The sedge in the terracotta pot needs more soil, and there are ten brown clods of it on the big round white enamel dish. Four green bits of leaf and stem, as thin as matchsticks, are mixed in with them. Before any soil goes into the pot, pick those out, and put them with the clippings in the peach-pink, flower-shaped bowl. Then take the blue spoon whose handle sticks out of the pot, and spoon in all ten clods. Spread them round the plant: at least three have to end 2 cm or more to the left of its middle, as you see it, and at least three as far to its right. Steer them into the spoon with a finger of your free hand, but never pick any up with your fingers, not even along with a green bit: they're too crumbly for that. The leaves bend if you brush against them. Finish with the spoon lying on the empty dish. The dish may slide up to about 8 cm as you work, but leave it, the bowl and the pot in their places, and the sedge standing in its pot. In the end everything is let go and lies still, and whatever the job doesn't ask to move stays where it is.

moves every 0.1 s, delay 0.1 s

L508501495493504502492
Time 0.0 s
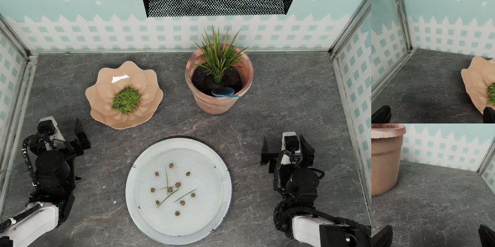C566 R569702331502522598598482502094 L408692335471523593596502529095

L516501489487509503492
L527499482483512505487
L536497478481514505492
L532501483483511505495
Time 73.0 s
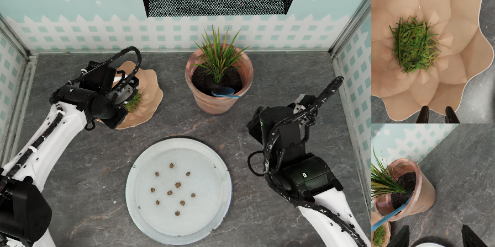C566 R549665331509562578573549453054 L447699346507595531578514439015

R488492490487510514494 L499499459497490500500
R488492490486510514494 L499502458497490500500
R487492490486509513500 L499504459496490500500
R486493491486509513494 L499505459496490500495
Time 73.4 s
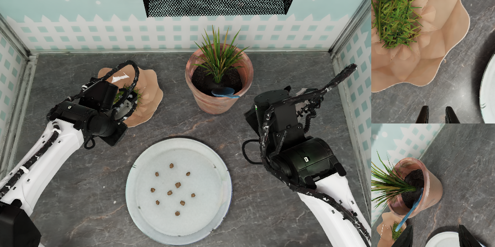C566 R545658332505569572560556443048 L448699332506596527582510443015

R486494491485509514494 L499506458496489500495
R486495492486508513500 L498508459496490500500
R485497494486508513500 L498509458495490500500
R483499496485508513500 L497510458495490500500
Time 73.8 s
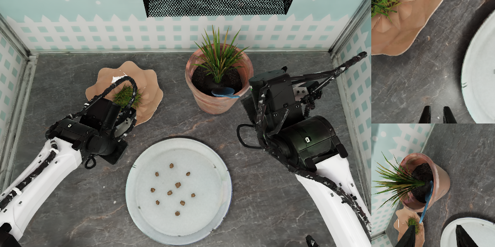C566 R539652334499575566545559433042 L449701318506597521586506449011

R483501497486508513500 L497510459495490501500
R486507499486508512500 L498510461495490501500
R490513497486507511500 L498509467496491501500
R492513498487506510500 L497510471496491501500
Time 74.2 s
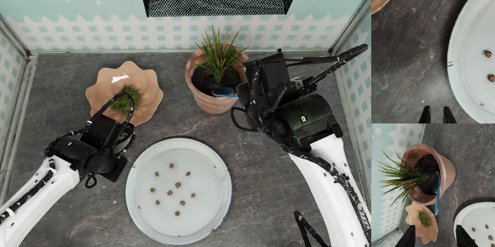C566 R534651337493580560532559426042 L449702306506598517589503454011

R494513498489505508500 L496509476497492501500
R497511498491505506500 L496508481497493501500
R500510498492504504500 L496507484497494501490
R501509498493503503500 L497507485497494501490
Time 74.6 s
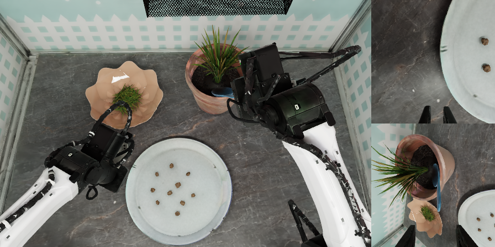C566 R531653338489582556524557422042 L449703302505599515591501459001

R502509499494503502500 L497508485497495501500
R503510498494502502500 L497508484496495501500
R503509499494502501500 L497507485496495501500
R503509499494502501500 L498507485496495501500
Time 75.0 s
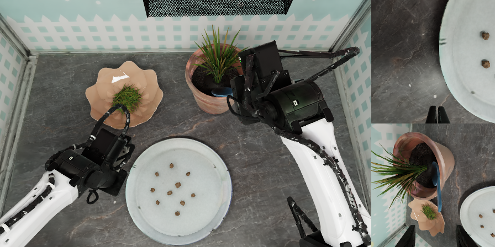C566 R531654339488583555522556420042 L449704299505599513592500462000

R502508499495502500500 L498507488497496501500
R503508497495501500500 L497506490498497501500
R504506496496501499500 L497506493
R504506496496500499500 L497505493
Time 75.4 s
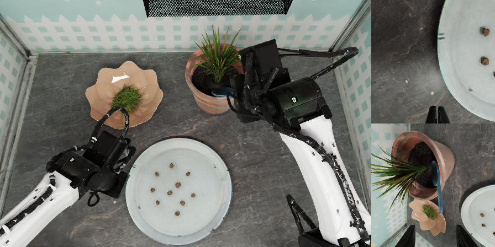C566 R531655339487583554520556419042 L449704298505599511593500463000

R504506496496501499500 L497505494
R504506496496501499500 L497505494
R503505496496501499500 L498504495
R502504497 L499502497
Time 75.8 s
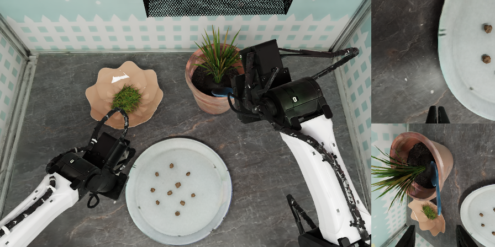C566 R531656339488584552520554418042 L449706296504599510593500464000

R501502498
R501501498
hold
hold
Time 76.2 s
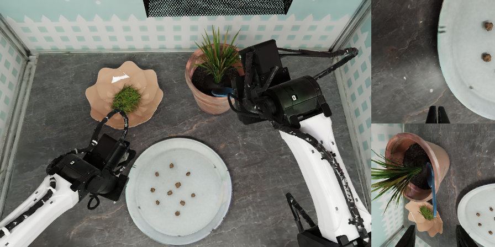C566 R532656338488585551520552417042 L449706296504599510594500465000

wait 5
R499504503502499499500
R497508505503498498500
R496516510505498498500
R495519513506498497500
R495516516509497497500
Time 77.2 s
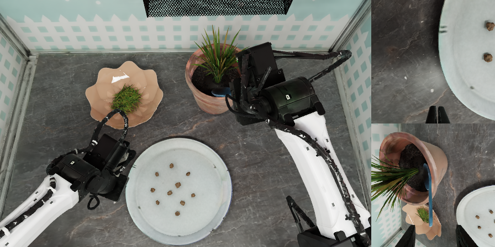C566 R531664340489587549520550416042 L449706296504599510594500465000

R495511519511497497500
R496509520510497497495
R496507519509498498495
R497505517508498498484
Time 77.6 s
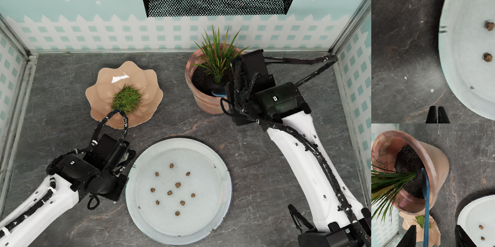C566 R530669345489584553522554419035 L449706296504599510594500465000

R498509514506499498486
R499507510504499497493
R499505507503499497500
R499504505502499497476
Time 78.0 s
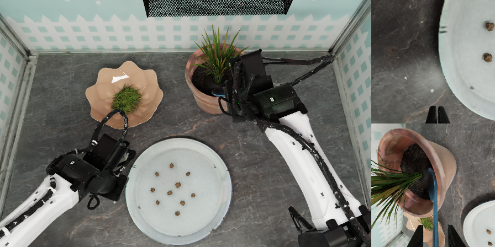C566 R529670347488582555522557420017 L449706296504599510594500465000

R500505504502499497476
R500505503502499497491
R500505503502499497500
R500504503501499497500
